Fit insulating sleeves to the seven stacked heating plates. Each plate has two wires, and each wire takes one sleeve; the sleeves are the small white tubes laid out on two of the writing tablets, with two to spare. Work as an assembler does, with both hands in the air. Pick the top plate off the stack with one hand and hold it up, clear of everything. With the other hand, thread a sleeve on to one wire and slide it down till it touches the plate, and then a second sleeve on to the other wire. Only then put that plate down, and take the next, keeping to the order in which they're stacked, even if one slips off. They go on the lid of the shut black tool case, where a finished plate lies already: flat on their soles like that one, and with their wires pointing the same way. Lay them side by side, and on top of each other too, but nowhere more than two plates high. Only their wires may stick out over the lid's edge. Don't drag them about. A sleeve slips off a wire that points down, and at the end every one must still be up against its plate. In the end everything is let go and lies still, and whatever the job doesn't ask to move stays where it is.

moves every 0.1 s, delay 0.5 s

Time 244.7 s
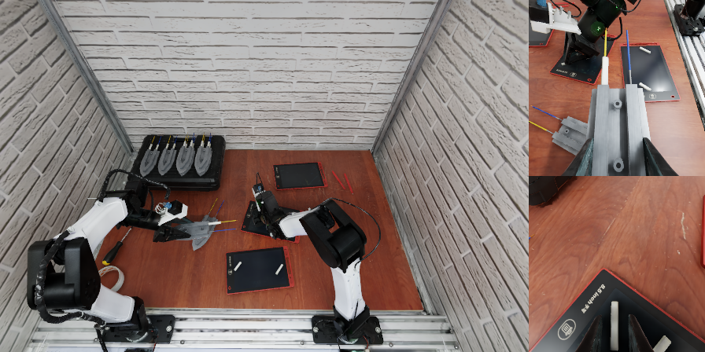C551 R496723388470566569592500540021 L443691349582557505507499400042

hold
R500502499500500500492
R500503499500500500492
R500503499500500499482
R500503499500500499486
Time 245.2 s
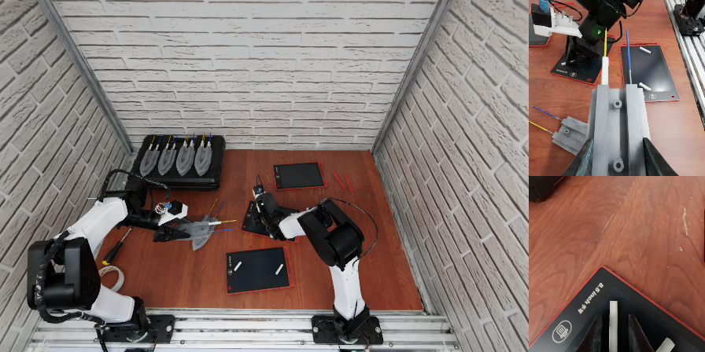C551 R496724389470566569592500540021 L443691349582557505507499400042

R500504498
R500504497
R500504497
R500492497498496499496
R500480497498492499496
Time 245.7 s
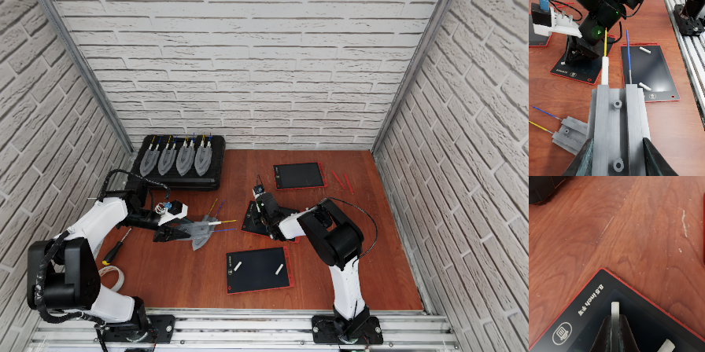C551 R496724389470565570592500539005 L443691349582557505507499400042

R500468494498484498496
R498456491498478498496
R497447488500474500496
R496445484501471501496
R494450476501469501496
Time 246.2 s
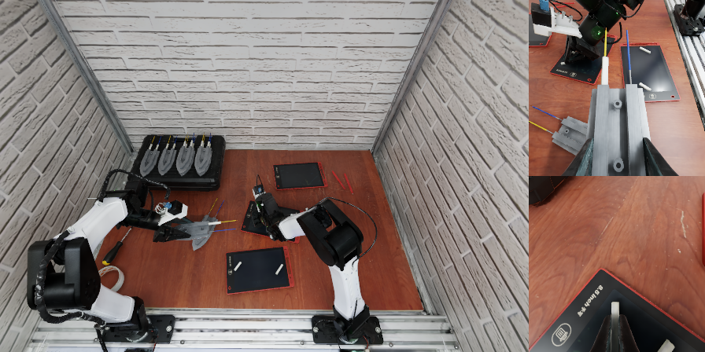C551 R496724389470565570592499540005 L443691349582557505507499400042

R494455470501468500496
R494459465501468500496
R495461463500468500496
R496462461500469501496
R498462461500469501496
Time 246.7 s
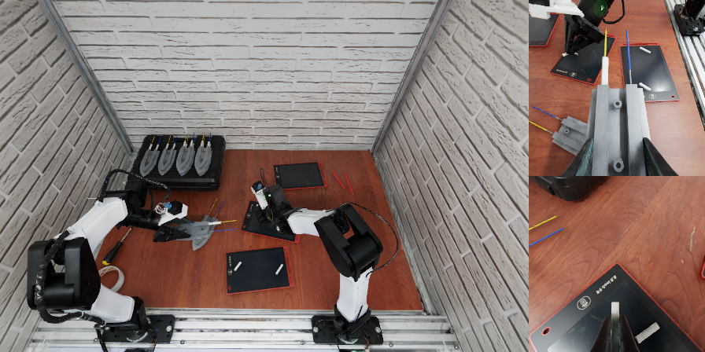C551 R496711382454569555576499565005 L443691349582557505507499400042

R498461460501469502496
R498459460501468502496
R498459459500468502496
R498460457500468502496
R497461455499469502496
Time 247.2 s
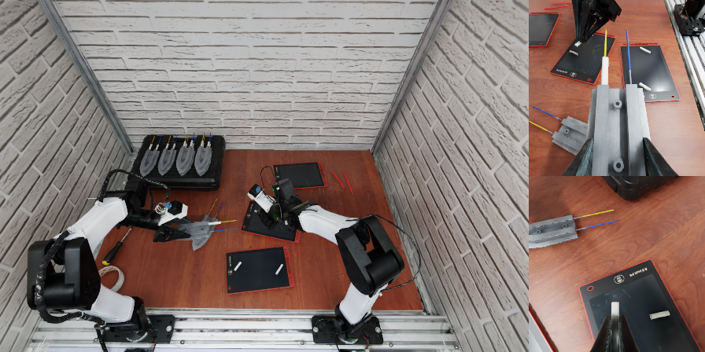C551 R496703370441572537553499585005 L443691349582557505507499400042

R497462453499469503496
R492467460499474503496
R489471468499480504496
R487476474499485504496
R487479479499488504496
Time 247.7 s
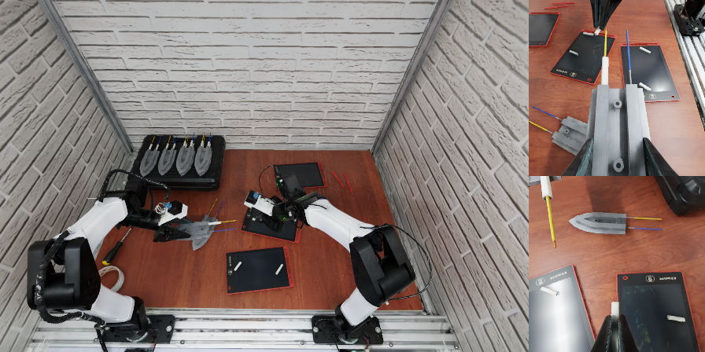C551 R495694357434574512518500598005 L443691349582557505507499400042

R490481485499491504496
R490484489498493504496
R489486491498495504496
R488488492498495504496
R488487493498496504496
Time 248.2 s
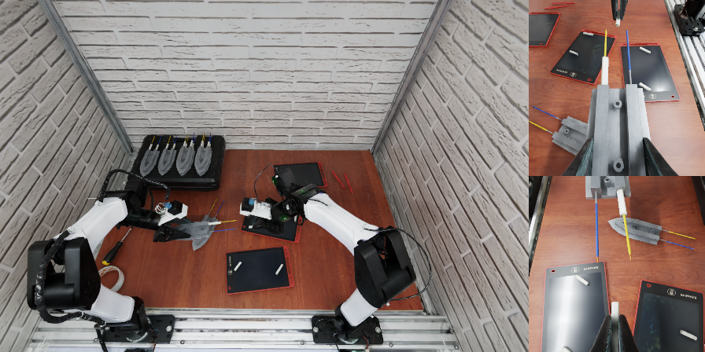C551 R493689349433574500500500600005 L443691349582557505507499400042

R491486495499497504496
R493485496499498504496
R495485496499498504496
R496485497499499504496
R496485497499498504496
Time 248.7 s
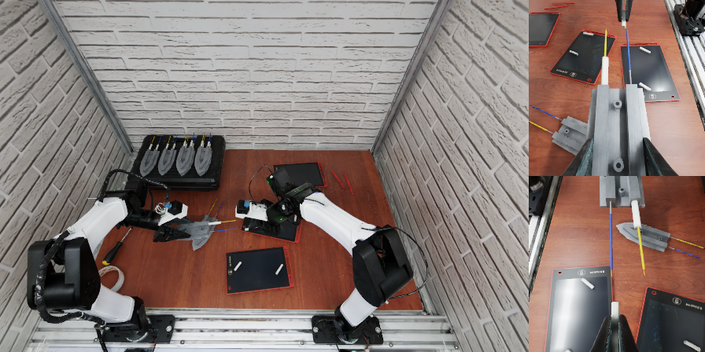C551 R490689347433575497495500600005 L443691349582557505507499400042

R496486496499498504496
R497488496499498504496
R498492495498499503496
R500495495
R500495497
R500496499
